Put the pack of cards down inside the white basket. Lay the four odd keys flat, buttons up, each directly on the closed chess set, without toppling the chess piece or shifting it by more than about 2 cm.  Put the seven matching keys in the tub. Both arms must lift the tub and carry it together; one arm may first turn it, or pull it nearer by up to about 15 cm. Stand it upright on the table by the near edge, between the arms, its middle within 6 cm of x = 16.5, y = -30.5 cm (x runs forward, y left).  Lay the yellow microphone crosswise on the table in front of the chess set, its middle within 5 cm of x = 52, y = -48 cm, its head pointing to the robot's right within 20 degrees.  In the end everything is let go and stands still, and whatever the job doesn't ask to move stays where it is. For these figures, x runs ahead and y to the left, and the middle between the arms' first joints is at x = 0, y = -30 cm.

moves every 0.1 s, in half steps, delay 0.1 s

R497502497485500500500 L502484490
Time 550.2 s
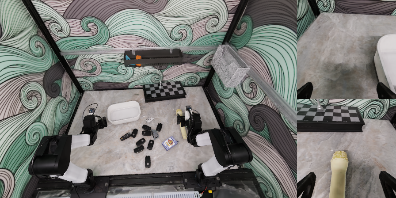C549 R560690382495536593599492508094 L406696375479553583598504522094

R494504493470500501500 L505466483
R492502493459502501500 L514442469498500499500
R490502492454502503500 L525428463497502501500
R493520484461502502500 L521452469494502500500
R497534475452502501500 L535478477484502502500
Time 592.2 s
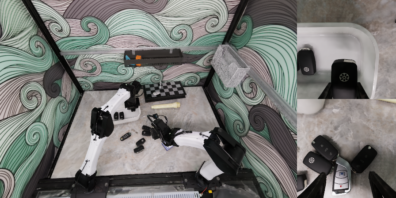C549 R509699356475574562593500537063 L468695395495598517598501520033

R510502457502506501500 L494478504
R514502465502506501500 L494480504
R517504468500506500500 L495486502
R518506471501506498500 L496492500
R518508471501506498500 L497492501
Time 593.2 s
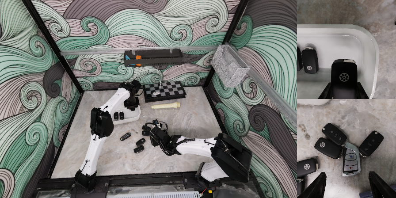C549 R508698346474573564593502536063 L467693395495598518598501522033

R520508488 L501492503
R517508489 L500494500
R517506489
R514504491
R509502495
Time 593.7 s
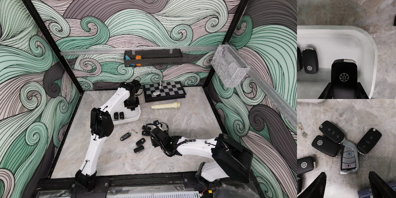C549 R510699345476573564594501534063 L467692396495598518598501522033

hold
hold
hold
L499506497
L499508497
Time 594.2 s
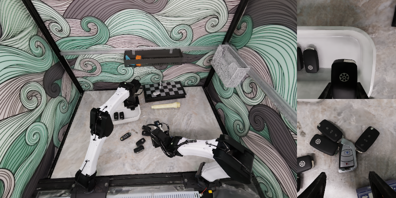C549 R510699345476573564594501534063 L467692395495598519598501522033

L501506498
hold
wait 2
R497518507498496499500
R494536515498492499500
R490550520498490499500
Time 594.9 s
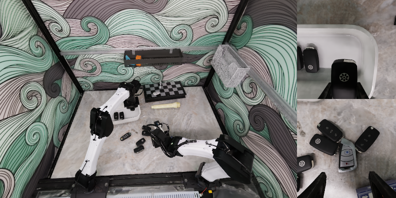C549 R510701345476573564594501534063 L467692395495598518598501522033

R487558523500490500500
R482542523503490503500
R480528524504492506500
R480512522503494508500
R482508519503496508500
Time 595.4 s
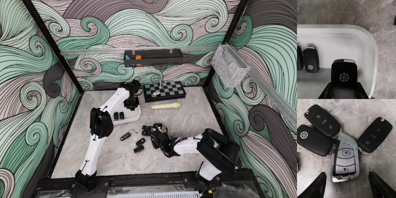C549 R510710347476574563593499537063 L467692395495598518598501522033

R486508514502496505500
R489510511
R493510508 L500520500
R495508507 L497540501
R495506507 L497562501
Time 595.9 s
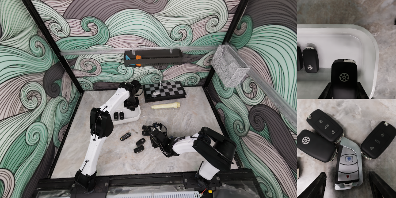C549 R508711349474573564593501537063 L466695394494598516598502522033

R498508506 L500566506
R498508506 L503556514508500497490
R499506504 L505542519510500495490
R497504501500498500464 L508526523512500496490
R496500500500498500464 L505520519510500495490
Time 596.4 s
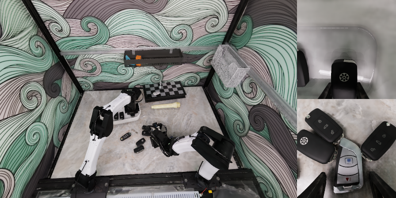C549 R508711349473573563592501538046 L466709393493599514598503521033

R497500501500498500481 L504514517508500497490
R500500500500500500489 L502510511505500498490
R500482500500500500489 L503508510
R500462500500500500489 L500512506
R503434508 L499512504
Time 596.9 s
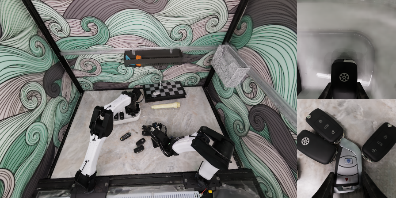C549 R509711349474574562592500539038 L466711394495598517598501521033

R503408520499502502490 L497510503
R506410550501506503490 L499506504
R516432564500508500490 L497506501
R526462570495510496490 L497508501500500500514
R528476571494510493490 L497506501500500500510
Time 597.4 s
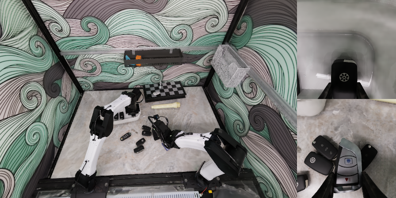C549 R511698359475572565594502534038 L466711395495598518598501521035

R522478575495510496490 L497484501500500500506
R519478578497510497490 L497462501
R516478573496508499490 L497434501
R514478568498508499490 L499406502
R510480556498506499490 L499406497
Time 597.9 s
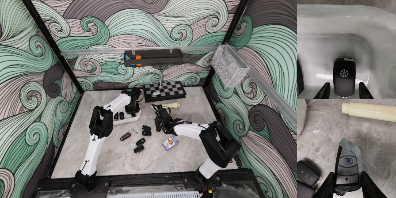C549 R516695375482574564597501525038 L467705396496598519598500522042

R510482551498508499490 L504406484499506502500
R511482554498508499490 L508408473497512503500
R512482556500510500490 L517408468497516503500
R517480567500512500490 L532412461499520502500
R518480574500514500490 L550424449499526502500
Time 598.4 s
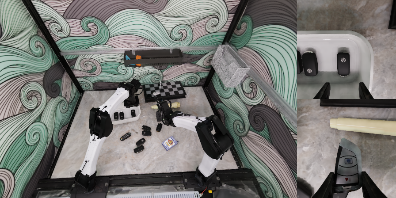C549 R519694386487575565598501518038 L468688397497597523598498518042

R512482556500510500490 L546452449497522503500
R515482560500512500490 L555468448499522502500
R516484562498512499490 L558478450503522499500
R520482581500516500490 L565492448505526498500
R526482587501518498490 L577502451508528497500
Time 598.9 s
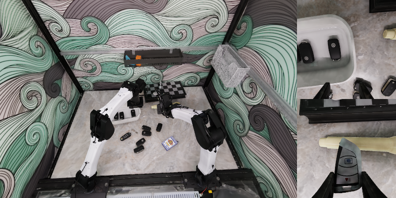C549 R523693400492575566599501510038 L477683386498598521600501504042

R529484584501520498490 L583514459510530495516
R530486583501520498490 L582522466513528494516
R533486581501520498490 L579528469515528495509
R533486581501522498490 L578526470516528493500
R533488581501522498490 L579524473517528494500
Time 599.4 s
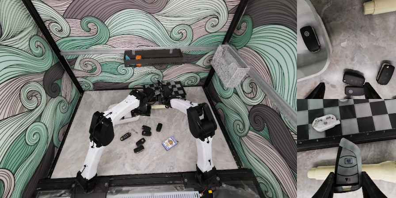C549 R527692418499574567600501501038 L490691376502597523599501487057

R533488581501522498490 L581522474517526494500
R533490580501520498490 L582522472517526494500
R534492573500518500490 L577520472516522493500
R528494550498516499490 L559510482513516494500
R523496535498514499490 L551504486513514494500
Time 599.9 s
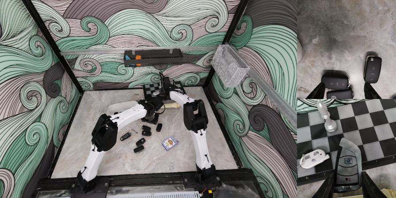C549 R532691435504573568600502492038 L503698369507596528596501472057

R518496524498512499490 L546504488510512495500
R514494525499510497490 L541508484508510497500
R515494523499510497490 L541506482507510498500
R515494517499508497490 L534508485505508498500
R514494508498508499490 L527510487504508500500
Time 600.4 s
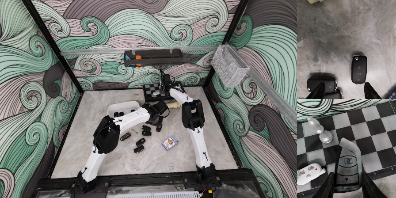C549 R533691440506573568599501490038 L509698367511594532594500467057

R513494501500508500490 L522512487502506501500
R508492501500506500490 L522512487502506501500
R506492502502506501490 L526512484502506501500
R506492502502506501490 L527514485502506501500
R506490502503506499490 L527514485502506501500
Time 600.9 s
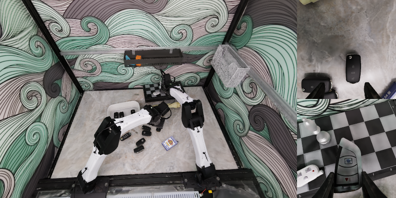C549 R534691440507574567599501489038 L511698365512594533594500465057

R506490502 L521514489
R503492503 L517514494
L512516496
L512516496
L512516496
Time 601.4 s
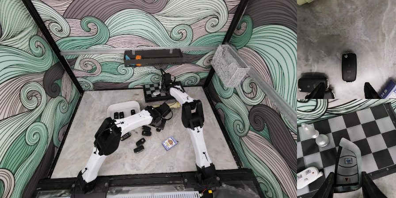C549 R535690441509573568599501487038 L513698364513593533593500464057

R498504499 L512516496
R498504499 L510516495
R498504499 L508516497
R498504499 L504510500
L501502503
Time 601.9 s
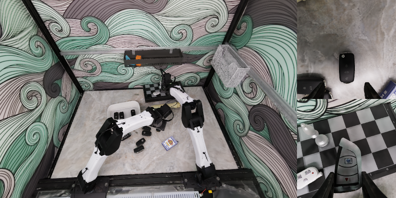C549 R535690441509573567599500486038 L514700363512594533593501463057

L501496503
L501494503
L501496503
L501496503
L501496503
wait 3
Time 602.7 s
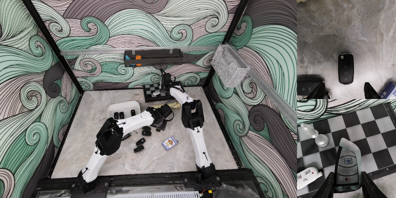C549 R535690441509573567599500486038 L514700364513593533593501463057

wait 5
L499526502
L502550505499498502500
R500520506 L503566508
R503540514 L502574507
R502548516 L499558504
R504548517 L500540504
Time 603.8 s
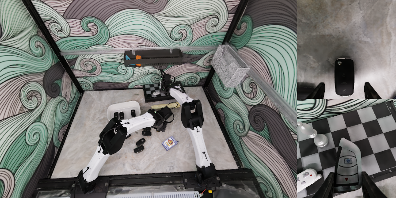C549 R535695442509574567599500486038 L515709365512594533593502463057

R505528515 L500524504
R504510517 L499520504
R504498517 L496520500
R506500513 L493520497
R506498511 L491520496
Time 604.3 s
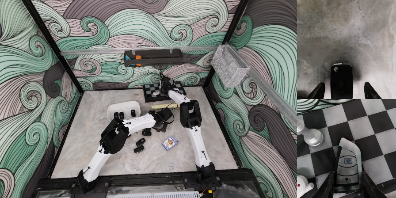C549 R534700443509574567599500486038 L517710366513593534593500463057

R508498507 L491518496
R506498507 L491518496
R507498505 L493514497
R507498505499500502514 L496508500499500502464
R505498504499500502513 L497504501500500500464
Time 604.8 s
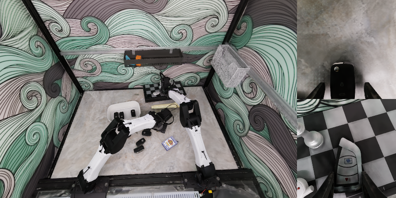C549 R534700444509573568599501486039 L516712365512594533593501463049

R504498501497498501510 L499500502500500500481
R500496500 L497500501500500500490
R497494497 L497500501500500500490
R497496497 L497500501500500500490
R496476488
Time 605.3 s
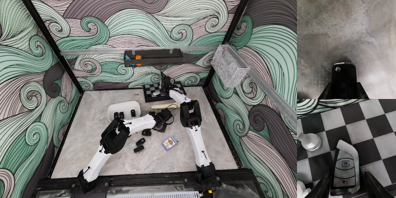C549 R536700444508574567599501487050 L516712365512594533593501463033

R495452481
R494424472 L497488501
R492394465 L498474499
R492370465508502501500 L498464499
R489344457510502502500 L488432504500496500490
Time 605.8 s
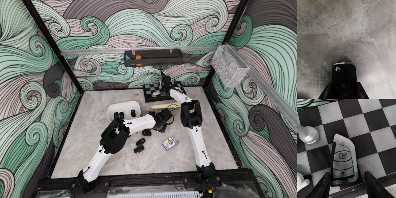C549 R536695441509576564599500487050 L516712365512593533593501463033

R486338447508502501500 L479398511500492500490
R486366437503498497500 L467378519501486498490
R488388431500494494500 L459364527502482494490
R492414437498494493500 L460374521505484493490
R495450425491486484500 L453384520504482495490
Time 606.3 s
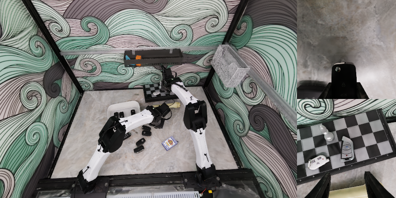C549 R534674432507575566600499490050 L509702369507595532595503470033

R495476414487478478500 L447396520503482497490
R493494403482468474500 L441404524503478497490
R490490404485464473500 L431406529504476495490
R487482413488460476500 L426410531507476494490
R485482417487458478500 L427412534507476494490
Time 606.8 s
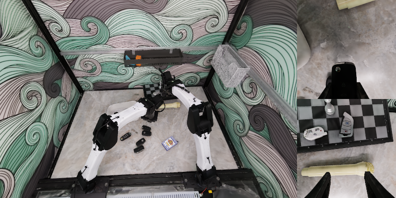C549 R533678416508583556598485509050 L496693375502595531598504483033

R486486421487456478500 L427422532507476494490
R486494421485454479500 L426436529506476496490
R486498421485454479500 L426444529508476497490
R486498421484452481500 L424448530509476495490
R486498421484452481500 L424456528508476497490
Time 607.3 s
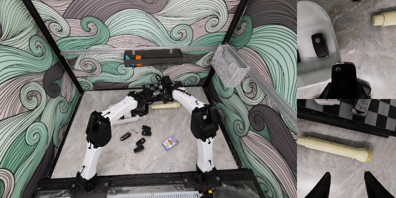C549 R531681404506588547590475536050 L480689383497595531600504499033

R487496424485450483500 L425460533509476495490
R487498424485450483500 L429468534510478495490
R487500424484450485500 L430472535512480496490
R487502424484450487500 L436478537513482494490
R487504424484450487500 L440480539515484495490
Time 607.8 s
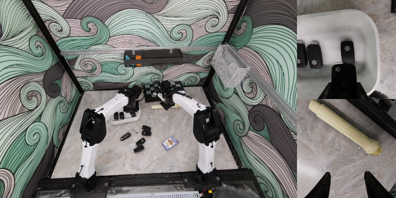C549 R530685392503592538572471563050 L463693389491595529599505514033

R489504423484448487534 L449482536515486495490
R488504422483448489534 L458482535515490495490
R488504420482446491518 L481472527515494495490
R488504420484446492500 L497466518512498496490
R489506418483446493500 L508462512512502496490
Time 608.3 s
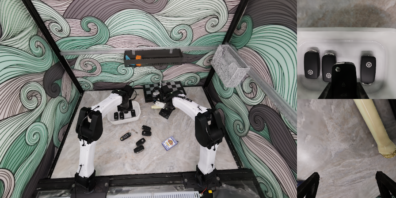C549 R529688382501596529551475582083 L454697394489595530597504523033

R489506418483446493500 L510462506510502497490
R489506418483446495500 L510462506510502497490
R490506417483446495500 L509462504510502497490
R490508415484446498500 L509462506510502497490
R489508412483446500500 L507466505507502498490
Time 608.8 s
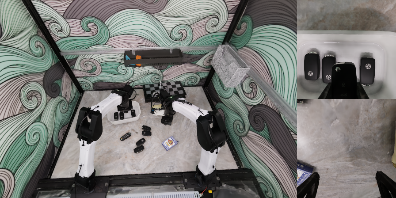C549 R527692370498598519521482596083 L454696394490594532597503523033

R489508412483446500500 L505478504
R487508411484444502500 L506492502
R489508408484444502500 L504498500
R490510404483444504500 L504500500
R489508401483446506500
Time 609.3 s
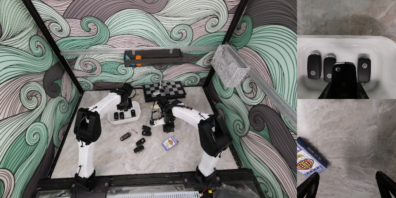C549 R525697356495600507486492599083 L454692395491593535597502523033

R490508399483446506500
R493502420487460506500
R494498427489466506500 L499506497
R497498432489472506500 L498506499
R497498430490472505500 L498504499
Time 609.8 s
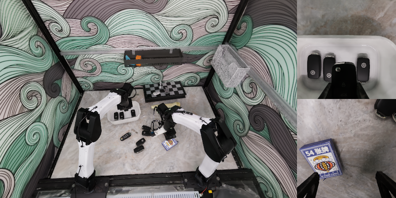C549 R523699344492600500463498593083 L455691395491593535597502522033

R498498435490476505500 L498504499
R500496446492482503500 L500504500
R502496451492486503500 L500504500
R503494454492488503500
R501494453492488503500 L500504500
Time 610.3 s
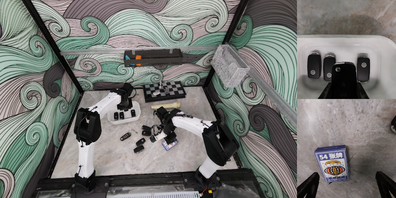C549 R522700339491600496453499588083 L455691395491593534598502522033

R502494451492490503500
R504494452492490503500
R504496452492490503500
R505496459493492502500
R506496464493494502500
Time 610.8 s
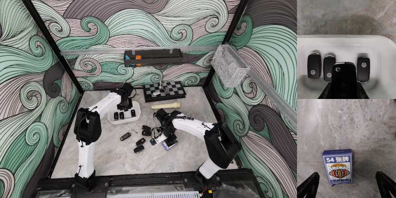C549 R522700335490599495449499586083 L455691395491593534598502522033

R505494470493496502500
R507494471493496502500
R507494471493496502500
R507494471493498502500
R506496474494498500500
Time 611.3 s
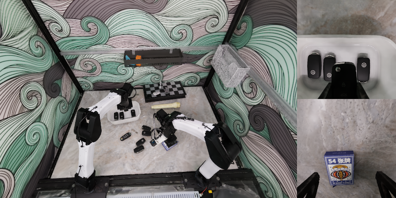C549 R522699334489599494448500585083 L455691395491593534598502522033

R505498481
R504500489
R504502495
hold
hold
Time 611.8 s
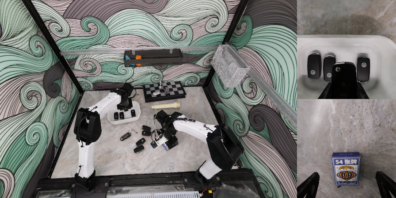C549 R522699331490599491447502585083 L455691395491593534598502522033

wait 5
R499520497 L500520500
R500538494502498501500 L502540501
R498554493 L503564499
R492558499 L501582496
R486550508505498504500 L503578499
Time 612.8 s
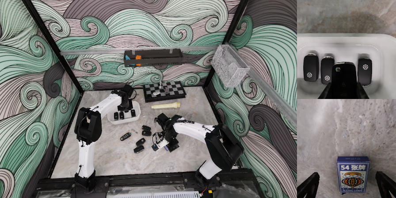C549 R524704328491599490446504584083 L454697395490594534598502522033

R485544511 L505566504
R487534512 L505546509505500498490
R487526510 L506536507505500498490
R489522506 L505526504
R491520505 L502522501
